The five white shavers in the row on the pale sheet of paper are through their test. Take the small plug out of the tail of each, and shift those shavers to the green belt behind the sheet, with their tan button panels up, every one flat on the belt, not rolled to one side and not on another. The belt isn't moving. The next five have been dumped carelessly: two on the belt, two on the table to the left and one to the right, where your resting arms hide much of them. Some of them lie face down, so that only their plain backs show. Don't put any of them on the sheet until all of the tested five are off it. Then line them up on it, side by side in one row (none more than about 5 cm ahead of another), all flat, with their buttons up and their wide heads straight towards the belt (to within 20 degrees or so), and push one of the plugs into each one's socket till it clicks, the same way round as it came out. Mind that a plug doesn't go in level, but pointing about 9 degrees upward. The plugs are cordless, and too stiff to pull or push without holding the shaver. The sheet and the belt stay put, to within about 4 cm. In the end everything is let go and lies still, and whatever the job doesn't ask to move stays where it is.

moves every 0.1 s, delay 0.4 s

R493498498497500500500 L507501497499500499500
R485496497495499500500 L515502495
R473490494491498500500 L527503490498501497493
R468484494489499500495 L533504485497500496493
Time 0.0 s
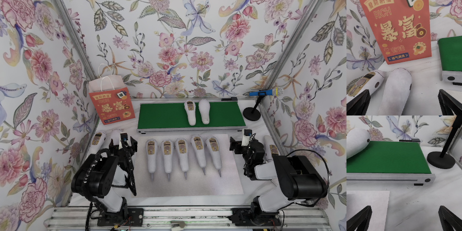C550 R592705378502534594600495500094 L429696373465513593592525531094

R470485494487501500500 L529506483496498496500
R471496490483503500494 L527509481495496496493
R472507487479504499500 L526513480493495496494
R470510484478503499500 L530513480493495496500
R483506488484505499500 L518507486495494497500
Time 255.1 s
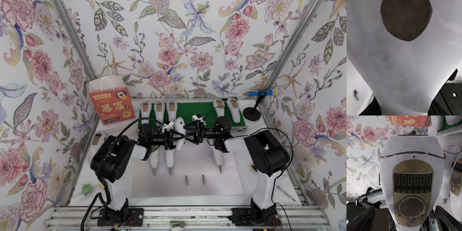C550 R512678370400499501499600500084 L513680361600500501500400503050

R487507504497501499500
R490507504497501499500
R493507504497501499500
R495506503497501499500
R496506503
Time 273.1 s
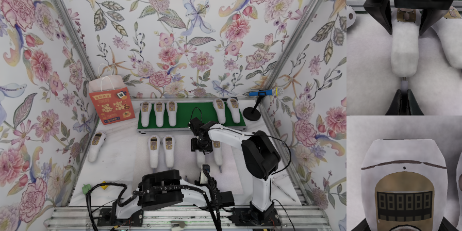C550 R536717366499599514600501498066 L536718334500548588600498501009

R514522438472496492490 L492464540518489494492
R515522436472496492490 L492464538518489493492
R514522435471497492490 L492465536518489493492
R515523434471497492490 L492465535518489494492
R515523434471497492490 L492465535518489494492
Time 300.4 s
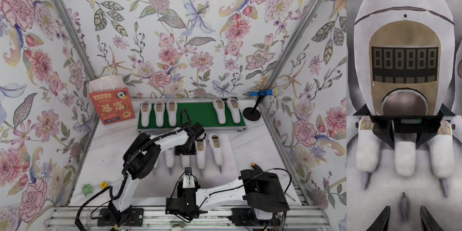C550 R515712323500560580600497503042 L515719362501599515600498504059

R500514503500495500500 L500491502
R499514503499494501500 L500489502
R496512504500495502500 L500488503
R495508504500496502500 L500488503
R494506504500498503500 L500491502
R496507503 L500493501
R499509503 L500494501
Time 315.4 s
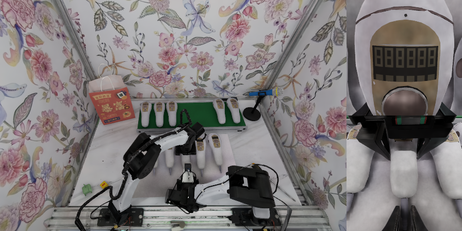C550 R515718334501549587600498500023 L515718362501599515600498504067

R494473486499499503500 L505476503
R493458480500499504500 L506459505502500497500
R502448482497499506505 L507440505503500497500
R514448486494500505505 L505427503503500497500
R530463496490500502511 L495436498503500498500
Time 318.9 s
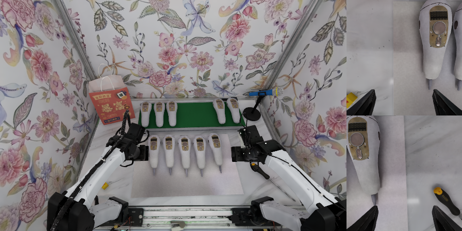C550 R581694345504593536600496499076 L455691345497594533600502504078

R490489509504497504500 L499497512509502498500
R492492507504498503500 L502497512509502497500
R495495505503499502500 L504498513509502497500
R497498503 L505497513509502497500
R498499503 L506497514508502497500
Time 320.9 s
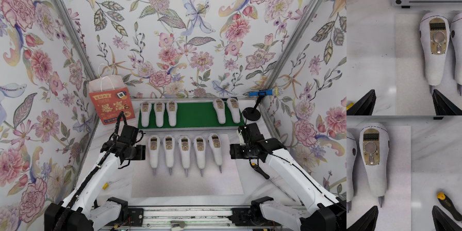C550 R578691348500592540600499502076 L452690348500591542600499502078

hold
hold
hold
hold
hold
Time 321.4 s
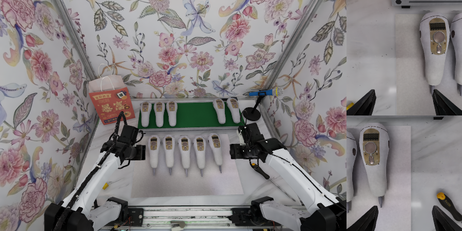C550 R578691348500592540600499502076 L452690348500591542600499502078

hold
hold
hold
hold
hold
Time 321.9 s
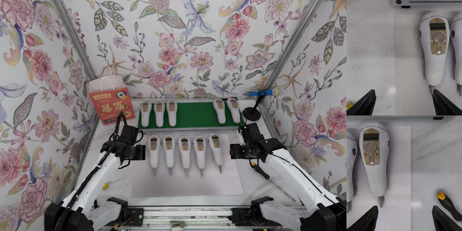C550 R578691348500592540600499502076 L452690348500591542600499502078

done
